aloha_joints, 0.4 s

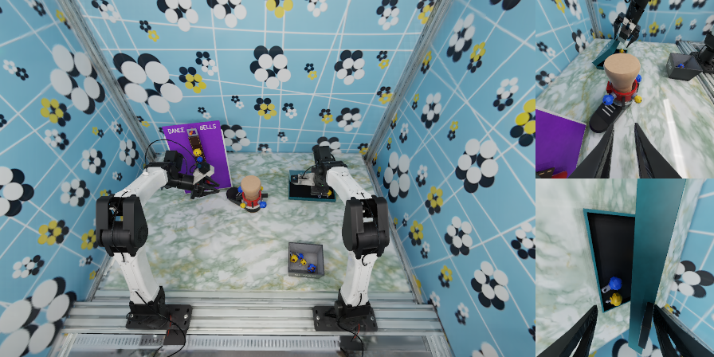R joints 7 114 92 -41 5 -81, 484 -259 108, 45 -3 -89, 89 -5 45, 69. L joints 0 113 89 -49 61 71, 415 154 166, 12 -87 -47, -99 -14 2, 27. Camera -110 -53 880, 63 1 -78, 1 -100 0
[-0.007, 1.973, 1.560, -0.863, 1.062, 1.238, 0.30, 0.127, 1.986, 1.604, -0.718, 0.089, -1.418, 0.75]

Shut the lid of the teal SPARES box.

[-0.007, 1.973, 1.560, -0.863, 1.062, 1.238, 0.30, 0.134, 2.058, 1.619, -0.875, 0.048, -1.395, 0.75]
